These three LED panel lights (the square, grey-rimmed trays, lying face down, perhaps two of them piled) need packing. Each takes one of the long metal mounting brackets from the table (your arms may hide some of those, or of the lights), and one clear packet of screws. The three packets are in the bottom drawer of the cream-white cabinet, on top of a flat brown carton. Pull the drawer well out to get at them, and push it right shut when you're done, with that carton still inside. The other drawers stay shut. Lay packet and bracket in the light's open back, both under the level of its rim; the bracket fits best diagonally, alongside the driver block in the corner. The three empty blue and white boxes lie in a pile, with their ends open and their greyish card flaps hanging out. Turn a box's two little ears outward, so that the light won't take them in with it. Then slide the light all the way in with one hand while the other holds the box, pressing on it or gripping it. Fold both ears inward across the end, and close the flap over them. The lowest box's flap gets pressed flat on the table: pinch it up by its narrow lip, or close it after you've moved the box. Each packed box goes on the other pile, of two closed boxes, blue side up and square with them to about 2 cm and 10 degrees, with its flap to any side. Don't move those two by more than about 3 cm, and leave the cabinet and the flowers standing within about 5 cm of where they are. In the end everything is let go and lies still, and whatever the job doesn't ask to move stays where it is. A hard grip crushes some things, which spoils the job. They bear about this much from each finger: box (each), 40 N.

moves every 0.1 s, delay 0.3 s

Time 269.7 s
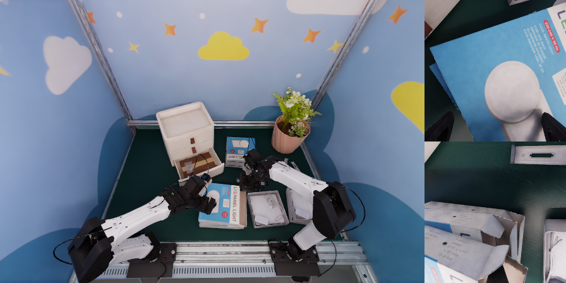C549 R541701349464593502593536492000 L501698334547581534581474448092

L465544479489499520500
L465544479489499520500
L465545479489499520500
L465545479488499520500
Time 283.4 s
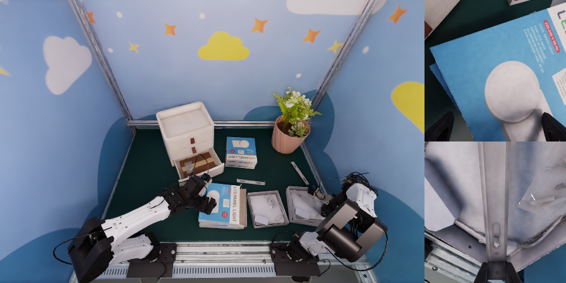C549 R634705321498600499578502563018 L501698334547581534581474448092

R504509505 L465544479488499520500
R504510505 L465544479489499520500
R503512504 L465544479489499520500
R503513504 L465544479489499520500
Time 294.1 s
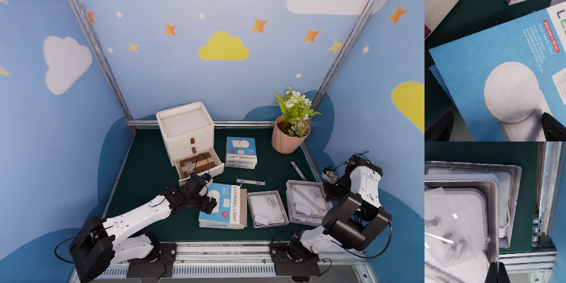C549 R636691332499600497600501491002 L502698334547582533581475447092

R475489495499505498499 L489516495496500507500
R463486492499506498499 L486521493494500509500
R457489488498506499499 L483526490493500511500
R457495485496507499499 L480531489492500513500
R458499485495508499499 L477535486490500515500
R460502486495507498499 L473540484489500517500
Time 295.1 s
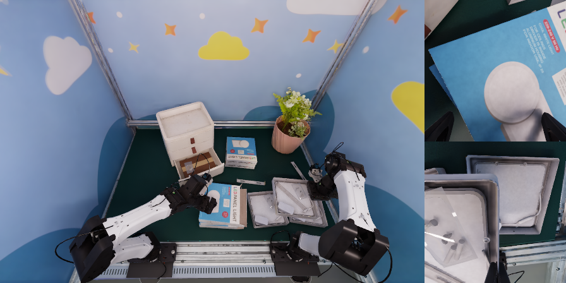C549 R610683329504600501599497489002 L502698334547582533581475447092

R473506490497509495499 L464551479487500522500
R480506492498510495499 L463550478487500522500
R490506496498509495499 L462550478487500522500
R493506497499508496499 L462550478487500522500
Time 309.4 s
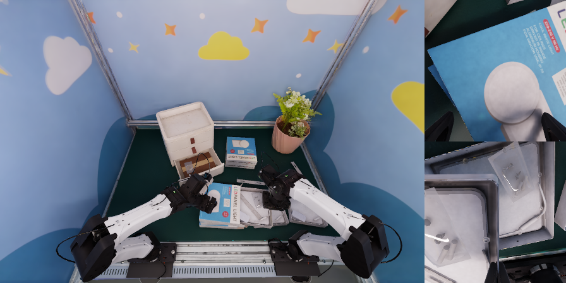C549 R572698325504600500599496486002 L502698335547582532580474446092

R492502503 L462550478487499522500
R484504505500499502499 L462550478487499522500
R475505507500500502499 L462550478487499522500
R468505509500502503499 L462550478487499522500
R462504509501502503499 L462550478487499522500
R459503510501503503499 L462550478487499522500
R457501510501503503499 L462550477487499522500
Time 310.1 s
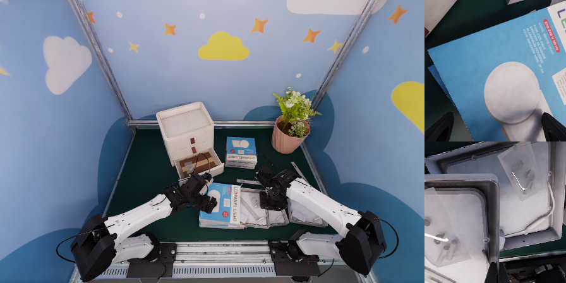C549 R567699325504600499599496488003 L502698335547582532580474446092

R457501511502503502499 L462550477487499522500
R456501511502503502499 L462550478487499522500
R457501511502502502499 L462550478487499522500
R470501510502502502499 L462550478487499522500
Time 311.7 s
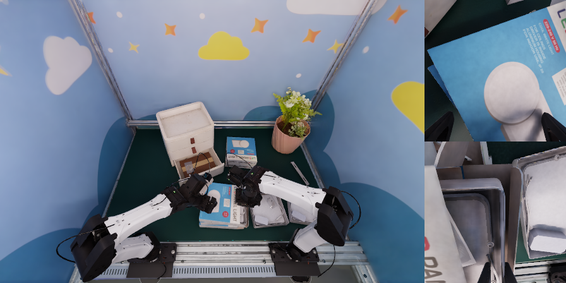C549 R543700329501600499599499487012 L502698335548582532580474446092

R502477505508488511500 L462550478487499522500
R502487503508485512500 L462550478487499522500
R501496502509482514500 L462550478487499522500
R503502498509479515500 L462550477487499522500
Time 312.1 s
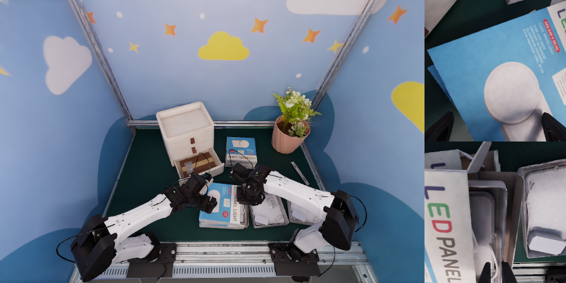C549 R543694331493600506600508495012 L502698335548582532580474446092

R502501497510478517500 L462550478487499522500
R500499498511477519500 L462550478487499522500
R499499498512476520500 L462550478487499522500
R497500497512475520500 L462550478487499522500
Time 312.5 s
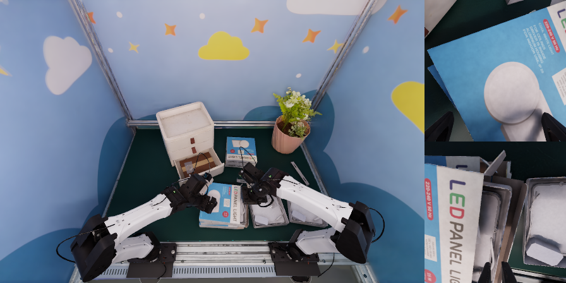C549 R545693330479597511597520511012 L502698335548582532580474446092

R495500497513475521500 L462550478487499522500
R493500497513474521500 L462550478487499522500
R492499497514474522500 L462550477487499522500
R491499497515474522495 L462550477487499522500
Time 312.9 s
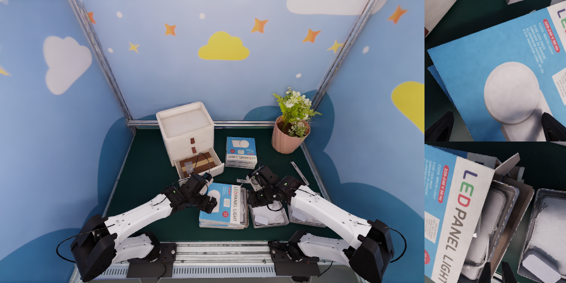C549 R548694330458589515588536532012 L502698335548582532580474446092

R490499496516474523495 L462550478487499522500
R492501497515476522500 L462550478487499522500
R493501498514479520500 L462550478487499522500
R493499498512483516500 L462550478487499522500
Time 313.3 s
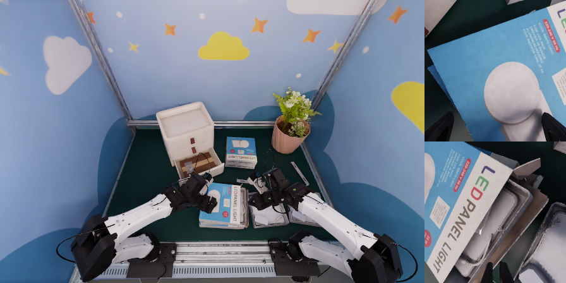C549 R548695330442580515575545549004 L502698335548582532580474446092

R492500497510486513496 L462550478487499522500
R492502497508488511500 L462550478487499522500
R494506497506490510500 L462550477487499522500
R496508498505492509500 L462550477487499522500
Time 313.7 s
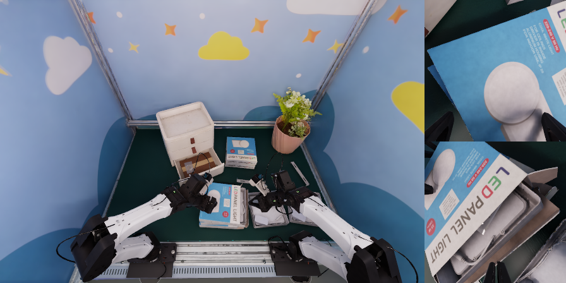C549 R548696330430570513561550562000 L502698335548582532580474446092

R496505497504493508500 L462550478487499522500
R496502497504494507500 L462550478487499522500
R496499497503495506500 L462550478487499522500
R497500496502496505500 L462550477487499522500
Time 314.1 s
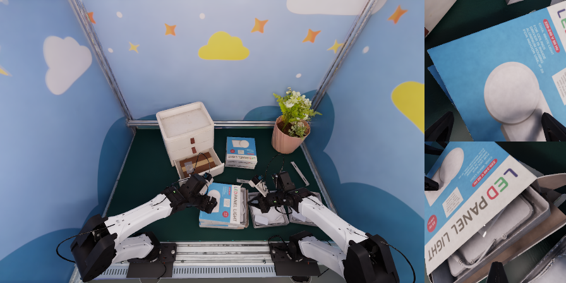C549 R548699330426566511555551566000 L502698335548582532580474446092

R498501495501497504500 L462550478487499522500
R498501495501497504500 L462550478487499522500
R499501496501498503500 L462550478487499522500
R499499498501498502500 L462550477487499522500
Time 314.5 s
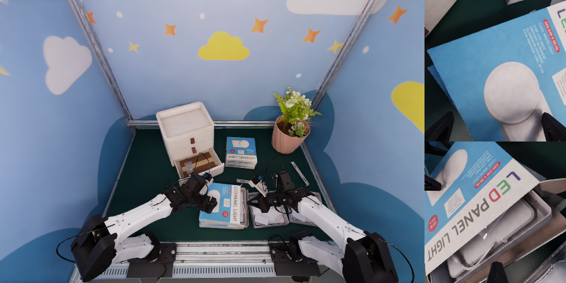C549 R547698330424564510552551568000 L502698335548582532580474446092

L462550477487499522500
L462550478487499522500
L462550478487499522500
L462550478487499522500
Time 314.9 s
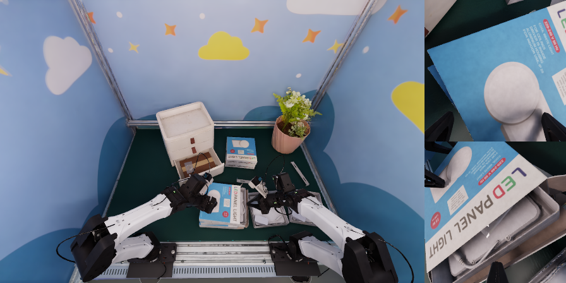C549 R547699330422562509549552570000 L502698335548582532580474446092

L462550478487499522500
R493500500501501500507 L462550478487499522500
R486501500501501501500 L462550478487499522500
R481503501 L462550477487499522500
R481506502 L462550477487499522500
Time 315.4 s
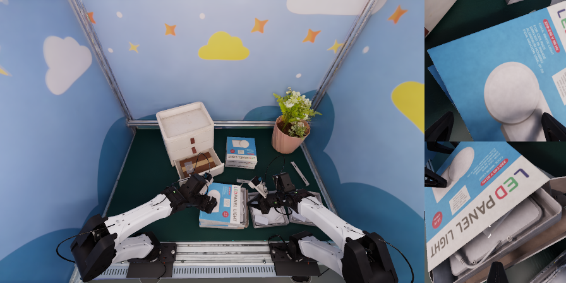C549 R546698330422561509549552570000 L502698335548582532580474446092

R483510502498503498500 L462550478487499522500
R485513502497503497500 L462550478487499522500
R486514502497503496500 L462550478487499522500
R486514501497503496500 L462550477487499522500
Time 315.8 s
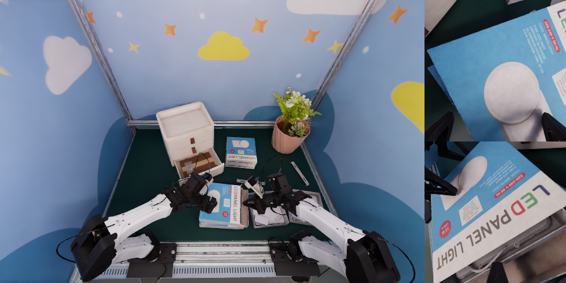C549 R540697329419558509545551573000 L502698335548582532580474446092

R486510500499501497500 L462550478487499522500
R488508499 L462550478487499522500
R505502499499499499500 L463550477487500522500
R521496500501499500500 L463550477487500522500
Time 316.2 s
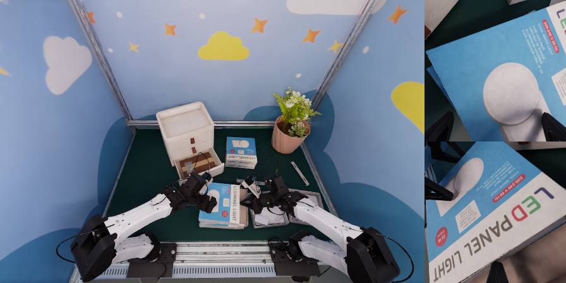C549 R537700330422562510549551571000 L502698335547582532581474447092

R522494504 L463550477487500522500
R517492506501499500500 L463550477488500522500
R508488514 L463550477488500522500
R504484523 L462550477487500522500
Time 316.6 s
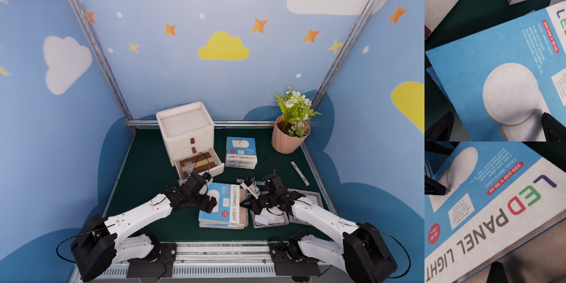C549 R542701331422562510550551570000 L502698335547582532581474447092

R504482532 L462550477487500522500
R504482533 L463550477487500522500
R502487520 L463550477488500522500
R501492518 L462550477488500522500
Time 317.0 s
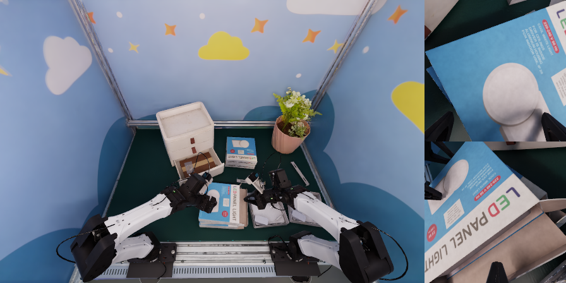C549 R544697338422562511550551570000 L502698335547582532581474447092

R501495516497499500500 L462550477487500522500
R501496521 L463550477487500522500
R501496514 L463550477487500522500
R500497511 L463550477488500522500
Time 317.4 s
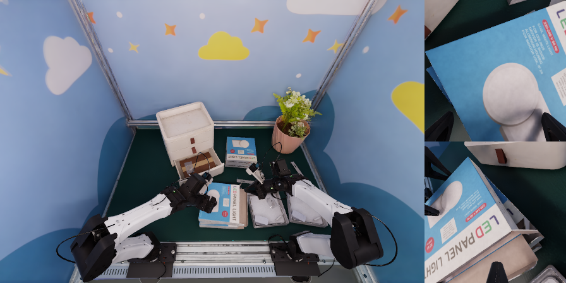C549 R545693346422561510549551571000 L502698335547582532581474447092

R500498510 L463550477487500522500
R499499512 L462550477487500522500
R499499512 L463550477487500522500
R499498511 L463550477487500522500
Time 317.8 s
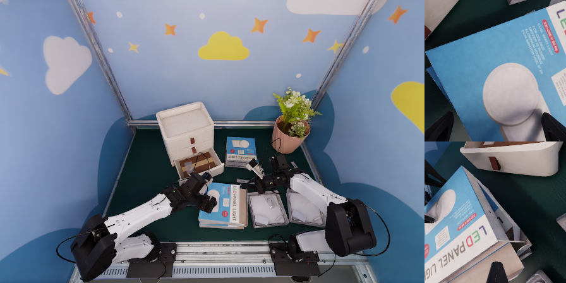C549 R545693350422561510549551571000 L502698335547582532581474447092

R500498510 L462550477488500522500
R500499510 L463550477488500522500
R500499508 L463550477487500522500
R499499505 L463550477487500522500
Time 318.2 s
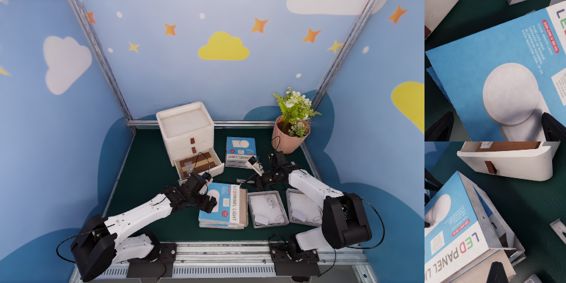C549 R545693354422561510549551571000 L502698335547582532581474447092

R499499503 L463550477488500522500
R499499502 L463550477487500522500
R499499502 L462550477487500522500
R499499502 L462550477487500522500
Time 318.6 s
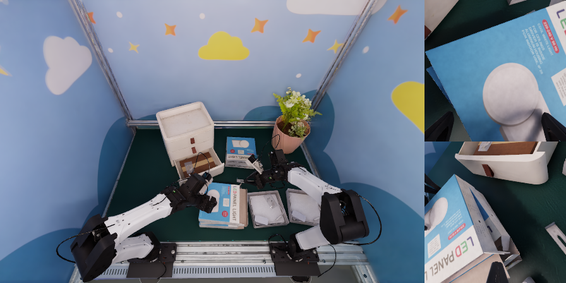C549 R545693356422561510549551571000 L502698335547582532581474447092

R499499502 L463550477487500522500
L463550477487500522500
L463550477488500522500
L462550477487500522500
L463550477487500522500
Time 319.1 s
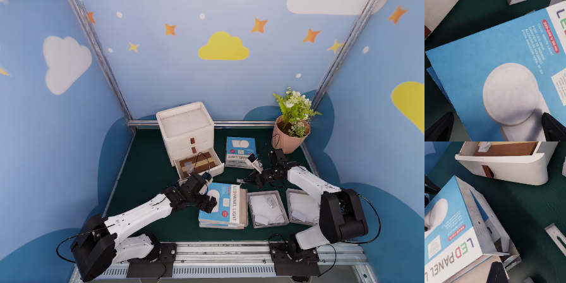C549 R545693356422561509549551570000 L502698335547582532581474447092

L463550477488500522500
L463550477488500522500
R492509508502499500500 L462550477487500522500
R485518516503499500500 L462550478487499522500
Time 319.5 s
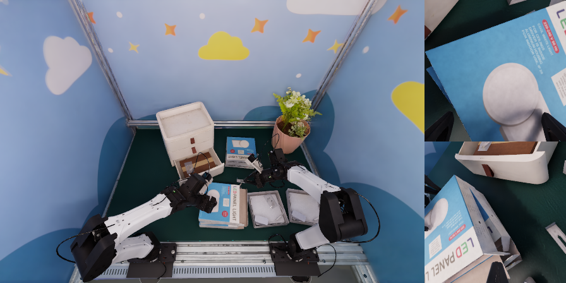C549 R545693356422562509549552570000 L502698335547582532581474447092

R487519511502500500500 L463550477487500522500
R491513501501500500500 L463550477488500522500
R496503492 L463550477488500522500
R498503483 L463550477487500522500
R499502477 L462550477487500522500
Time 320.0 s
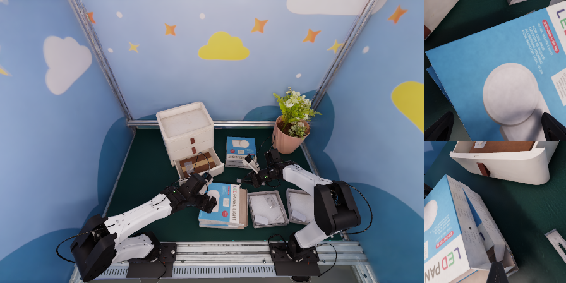C549 R542697359421561508547552571000 L502698335547582532581474447092

R498503473 L462550477487500522500
R500504473 L463550477487500522500
R503507473496500499500 L463550477488500522500
R502509480497501498500 L462550477487500522500
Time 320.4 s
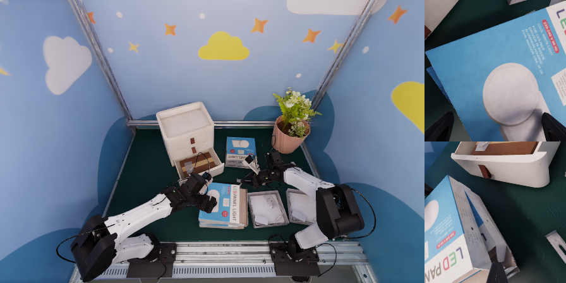C549 R542696355421560510548550572000 L502698335547582532581474447092

R497508485 L462550477487500522500
R494507490 L463550477487500522500
R494507494 L463550477487500522500
R497505497 L463550477488500522500
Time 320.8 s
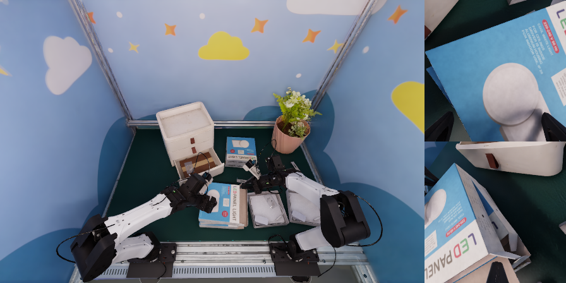C549 R542698350421561507547552571000 L502698335547582532581474447092

R499505497 L462550477488500522500
R504503484 L462550477487500522500
R508500471 L462550477487500522500
R507496461 L463550477487500522500
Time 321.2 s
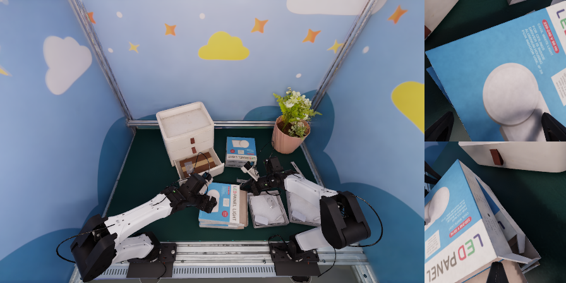C549 R540699349421561507547553571000 L502698335547582532581474447092

R503495458499502498500 L463550477487500522500
R501498457497503498500 L462550477488500522500
R501502457495504497500 L462550477488500522500
R502503457495505496500 L463550477487500522500
